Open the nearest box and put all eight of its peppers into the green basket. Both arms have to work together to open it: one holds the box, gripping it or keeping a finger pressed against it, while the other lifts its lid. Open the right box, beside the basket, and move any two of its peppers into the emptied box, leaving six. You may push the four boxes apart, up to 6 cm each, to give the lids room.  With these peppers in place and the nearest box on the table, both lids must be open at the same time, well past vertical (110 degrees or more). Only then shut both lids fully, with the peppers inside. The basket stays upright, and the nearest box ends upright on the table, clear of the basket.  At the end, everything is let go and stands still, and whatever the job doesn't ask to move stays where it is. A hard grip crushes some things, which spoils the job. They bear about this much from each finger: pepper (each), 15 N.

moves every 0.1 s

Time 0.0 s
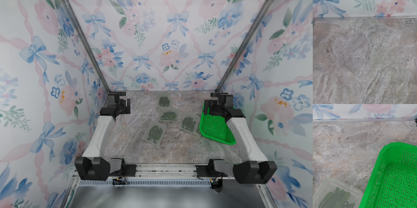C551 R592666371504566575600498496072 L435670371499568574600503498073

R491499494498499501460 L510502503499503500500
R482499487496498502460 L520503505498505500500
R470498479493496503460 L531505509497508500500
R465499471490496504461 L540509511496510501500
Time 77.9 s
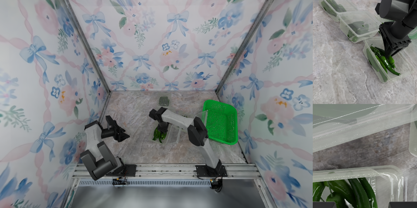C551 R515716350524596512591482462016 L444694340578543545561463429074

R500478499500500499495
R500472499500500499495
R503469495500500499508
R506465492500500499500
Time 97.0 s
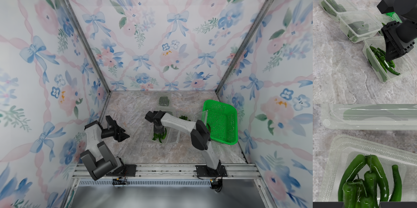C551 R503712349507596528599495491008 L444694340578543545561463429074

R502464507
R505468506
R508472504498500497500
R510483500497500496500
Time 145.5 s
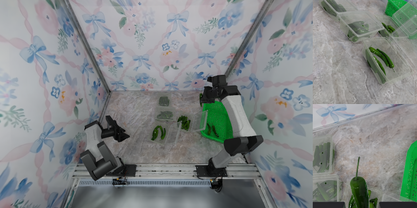C551 R577654382492578562596522485007 L444694340578543545561463429074

R537517502494477493500
R535518502494477493500
R534523502492483494500
R533528502491490495500
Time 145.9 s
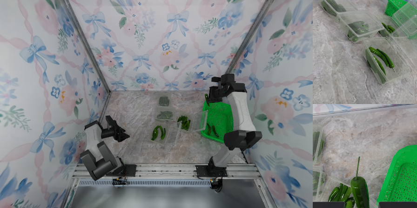C551 R591658384488582556599514500007 L444694340578543545561463429074

R532532500489495496500
R530537499488500496500
R529541499488505497500
R527543499488507497500
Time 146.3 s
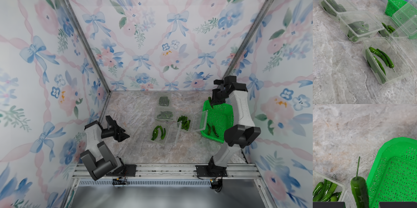C551 R601667384491587548599511498007 L444694340578543545561463429074

R526549499487510496500
R525552502488511495500
R524553503489512495500
R523553503489513495500
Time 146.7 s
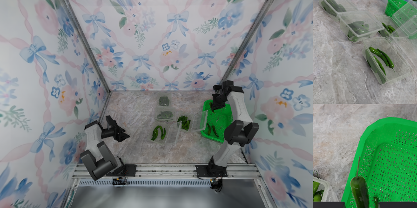C551 R607680382497593537599507489007 L444694340578543545561463429074

R523552504490514494500
R522551503490515494500
R521553502491514495500
R520554502493512495500
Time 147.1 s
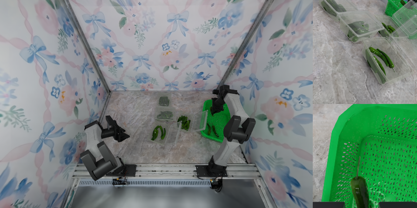C551 R612694382504596527597502477007 L444694340578543545561463429074

R518548502495510496500
R515549502497507497500
R512550504499504497500
R510545504500503498500
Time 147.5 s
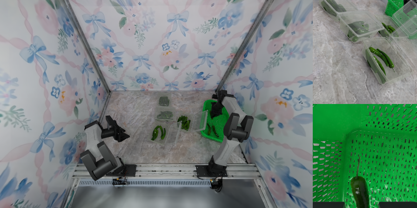C551 R615707381507597523596499472007 L444694340578543545561463429074

R508543505
R507540506
R505530505501502498512
R504522503500502498512
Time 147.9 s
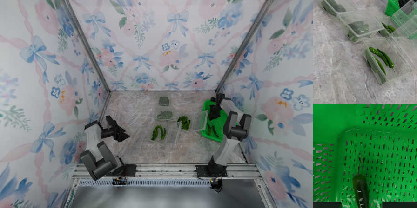C551 R616715381508597523596499472016 L444694340578543545561463429074

R504514502500502499509
R504512501
R503512499
R502512498
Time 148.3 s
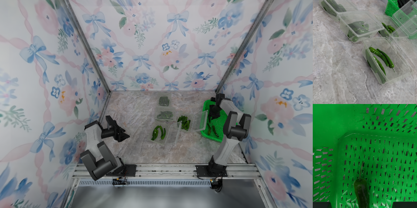C551 R617716383509597525596499471021 L444694340578543545561463429074

R502512497498502499504
R502509496
R502504498
R501500500
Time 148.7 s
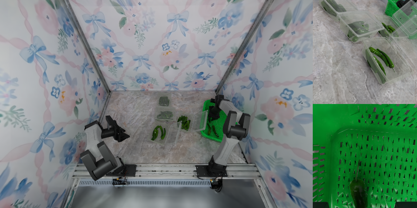C551 R617719382509597522595498470023 L444694340578543545561463429074

hold
hold
R499481499
R498463498
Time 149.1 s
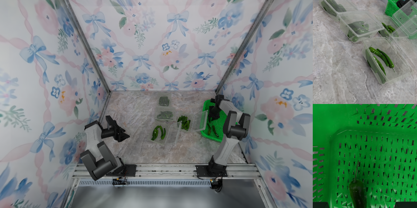C551 R617718381510597522595497470023 L444694340578543545561463429074

R494445490500499500510
R490431484502499500510
R482428470504498500506
R478428460506498501500
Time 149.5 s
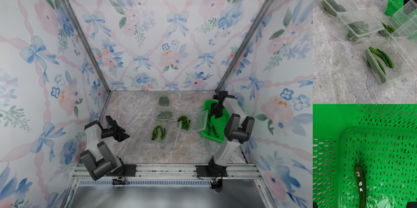C551 R617705379510597523595498469034 L444694340578543545561463429074

R474434455507497501500
R469443451506496502500
R465452450504496502500
R461457450503496503500
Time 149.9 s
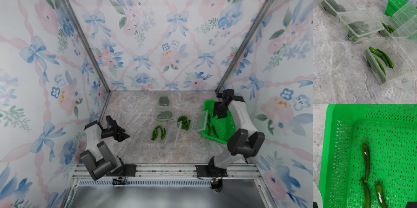C551 R609683366511593535596499471034 L444694340578543545561463429074

R460464455503497503500
R460470459502498503500
R464476464502499503500
R463481466500498503500
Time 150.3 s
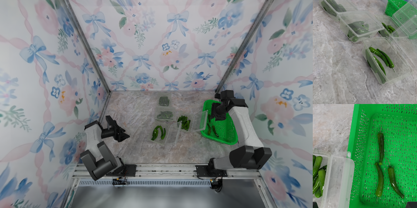C551 R597673357508591541597503475034 L444694340578543545561463429074

R462483467500497503500
R462485469500496503500
R461486470499496503500
R461488471499496503500
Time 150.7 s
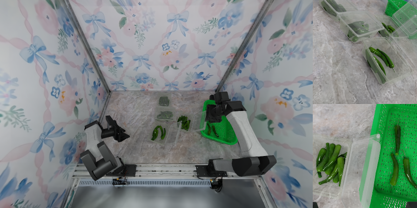C551 R586669351504590543598505480034 L444694340578543545561463429074

R462489472499497503500
R461489475500497503500
R461489476501498503500
R462489479502498503500
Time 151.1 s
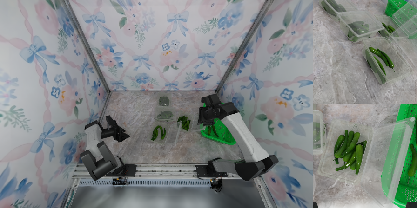C551 R570668345498591541599507488034 L444694340578543545561463429074

R462489481502498503500
R462489482503498503500
R462489484503498503500
R461491486502498503500
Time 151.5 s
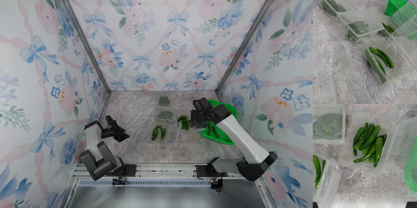C551 R556667340494590542599510495034 L444694340578543545561463429074

R460494488502498503500
R461496488502498503500
R460498488502498503500
R458497491503498504500
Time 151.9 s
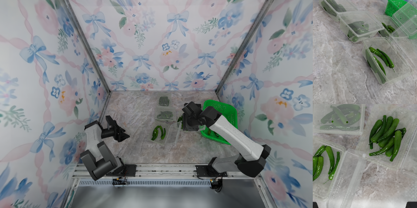C551 R545669336492591541600510499034 L444694340578543545561463429074

R457496494504498505500
R456499494503501503500
R456501494502503501500
R457502494501505500500
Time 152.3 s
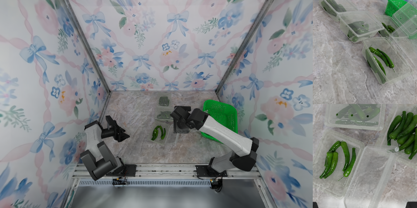C551 R529671333491591541600509502034 L444694340578543545561463429074

R460506494500506498500
R463509493500507497500
R466510491499506496500
R468513490499506495500
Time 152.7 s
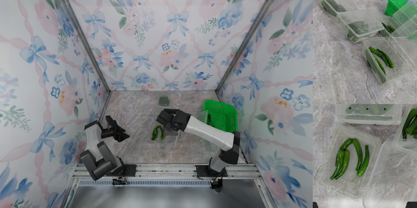C551 R517676332495591541600506498034 L444694340578543545561463429074

R471514491498506495500
R482508493499505497500
R485506493499504497500
R488504493499503497500
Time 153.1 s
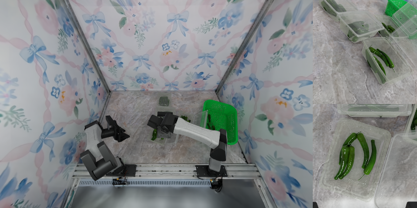C551 R508682330502592539600501493034 L444694340578543545561463429074

R485503493500503497500
R486505493499502497500
R493502493
R496500494
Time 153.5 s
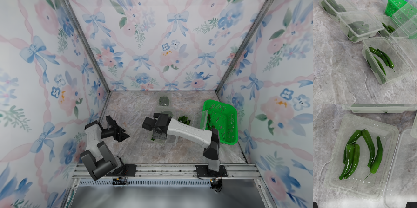C551 R503685329505592538600499490034 L444694340578543545561463429074

R496498494
R494498494500500498500
R492500494
R493501494499500498500
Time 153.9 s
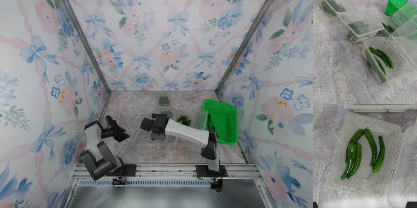C551 R501686329506592538599498489034 L444694340578543545561463429074

R495501494
R497499494
R498497494
R499496494
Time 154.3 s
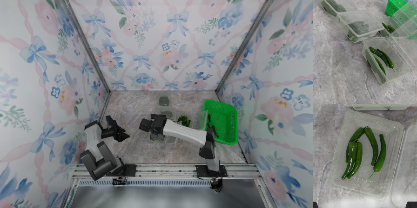C551 R500687329507592538599497489034 L444694340578543545561463429074

R499495495
R500495495
R500496496
R501499496
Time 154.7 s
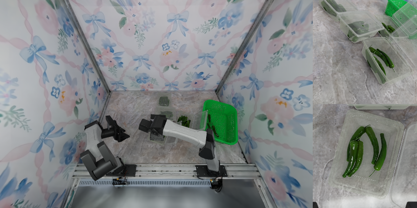C551 R500686328507592538599497489034 L444694340578543545561463429074

R501499498
hold
hold
hold
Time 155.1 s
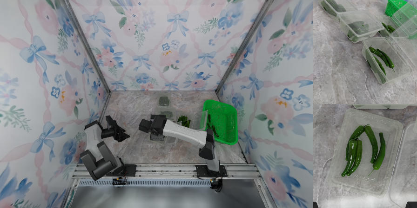C551 R500686328508592538599496490034 L444694340578543545561463429074

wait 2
R502505508500499499500
R504510515499498499500
R507517525499496499500
R509523532498495499500
R510526535498494499500
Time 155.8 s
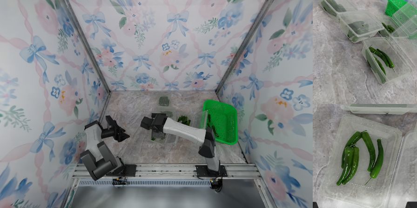C551 R503690334509592537599494491034 L444694340578543545561463429074

R507524534498492500500
R505524532498491501500
R504524530498491501500
R502520522498492501500
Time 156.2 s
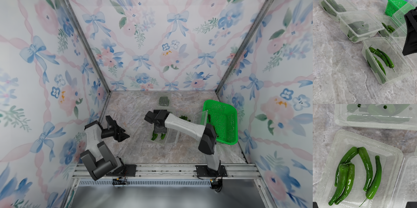C551 R506696344508593536600493495034 L444694340578543545561463429074

R501519519498493500500
R501518517498494500500
R503518516498494500500
R503517514498495500500
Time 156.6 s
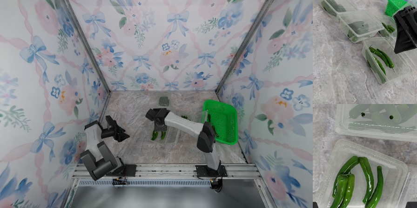C551 R507700349507593536600493500034 L444694340578543545561463429074

R505515513498496500500
R503513511498496500500
R503513509498496500500
R503514508498497500500
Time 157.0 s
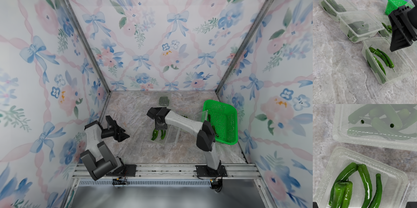C551 R507701352506593536600493502034 L444694340578543545561463429074

R503514508498497500500
R504514508498497500500
R503512506498498500500
R503510503
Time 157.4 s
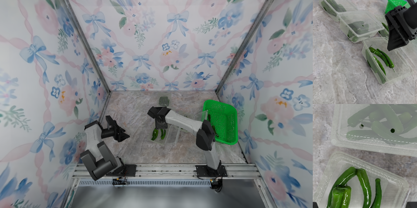C551 R508703354505593536600493503034 L444694340578543545561463429074

R502509502
R501508501
R502508501
R502508501
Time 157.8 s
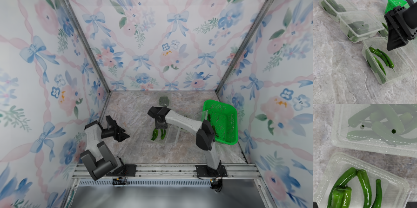C551 R508703355505593536600493504034 L444694340578543545561463429074

R502508500
R501505500
R500502500
hold
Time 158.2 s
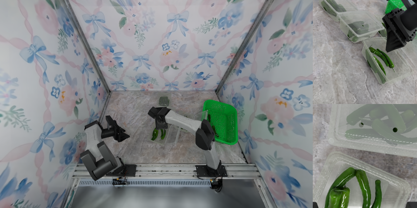C551 R508705355505594534600493504034 L444694340578543545561463429074

hold
hold
hold
R501508503
R501518507
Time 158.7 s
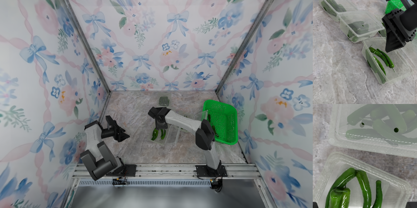C551 R508706355505594535600493504034 L444694340578543545561463429074

R501526510
R499530512
R497527512
R496521511
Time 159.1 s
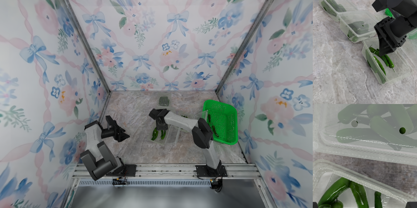C551 R510716357507594533600492504034 L444694340578543545561463429074

R495516510
R495515509
R496511507
R497507504
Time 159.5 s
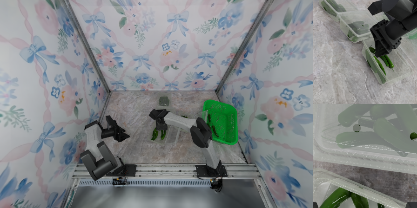C551 R509719359505594534600493504034 L444694340578543545561463429074

R498505503500500500495
R499505503500500500495
R500504501500500500495
R499501501500500500495
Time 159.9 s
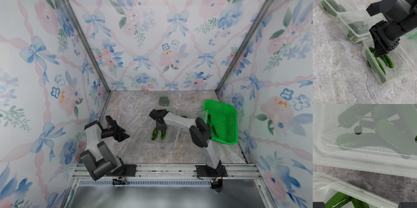C551 R509720360505594534600493504026 L444694340578543545561463429074

R499500501500500500495
R500500500500500500495
R500500500500500500495
R500500500500500500495
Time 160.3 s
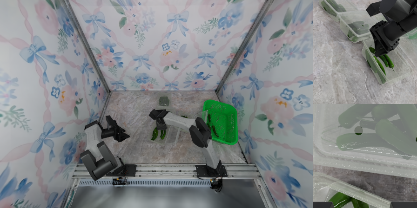C551 R509720360505594534600493504017 L444694340578543545561463429074

R499491500500500500495
R499483500500500500495
R499472500500500500495
R499464500500500500495
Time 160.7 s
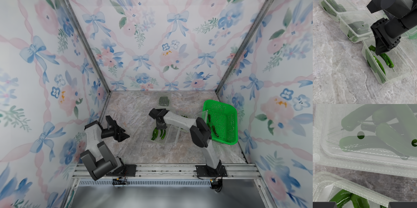C551 R508718360505594534600493505015 L444694340578543545561463429074

R500458499500500500508
R502455497
R505457495
R506459494
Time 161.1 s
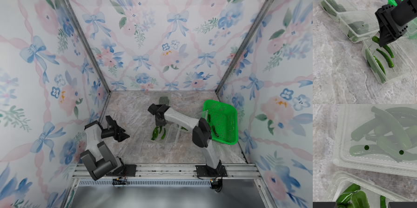C551 R506705362503593536600495504015 L444694340578543545561463429074

R507472493
R507483493498500497500
R507493493498500497500
R506496494
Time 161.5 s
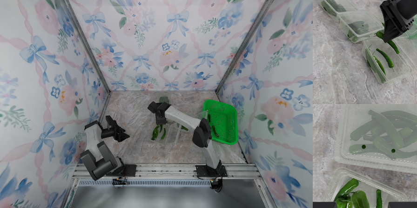C551 R507700361504594535600494504015 L444694340578543545561463429074

R503495496
R502495497
R501495498
R500496499
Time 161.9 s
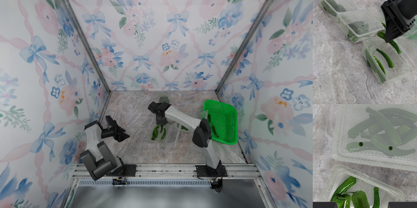C551 R508700360505594534600493505015 L444694340578543545561463429074

R500497500
R500497501
R500497501
R500497501
R500498501
R500498501
R500498501
R500498501
R500498501
R500498500
R500498501
R510486506503502502500
R520474511505503503500
R531459516508505504500
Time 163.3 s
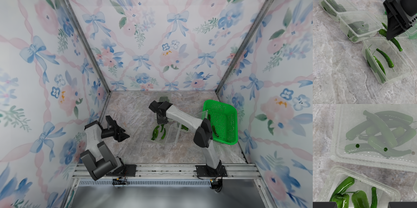C551 R510696362504593536600494503015 L444694340578543545561463429074

R540450520510506505500
R545449521511506504500
R546454518510506502500
R546459516508505501500
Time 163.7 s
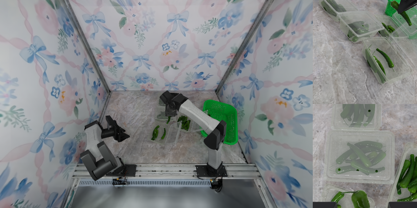C551 R523677370501588548600503493015 L444694340578543545561463429074

R547463515507505501500
R551466513507505501500
R554465512509505502500
R552470508506501500500
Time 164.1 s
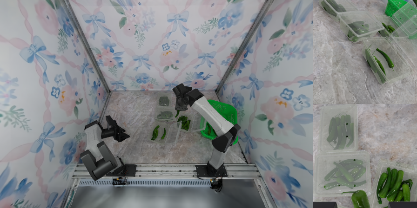C551 R541664375503583556599507485015 L444694340578543545561463429074

R547479506502498499500
R538488506498495498500
R536495503495492497500
R537496499493490496500
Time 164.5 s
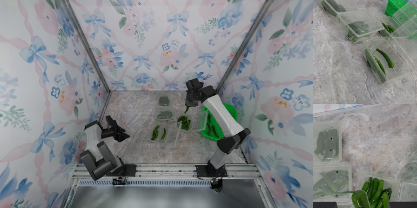C551 R556658378504581558599506485015 L444694340578543545561463429074

R537497497492489496500
R539499495492488496500
R539502494492488496500
R538506493491488496500
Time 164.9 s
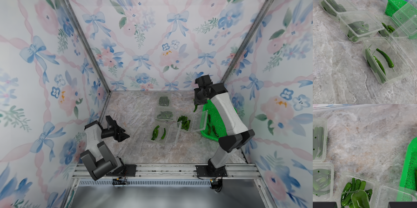C551 R570657379506584554599500490015 L444694340578543545561463429074

R538508492492488497500
R537509493492488497500
R536510493493488497500
R536515492492488497500
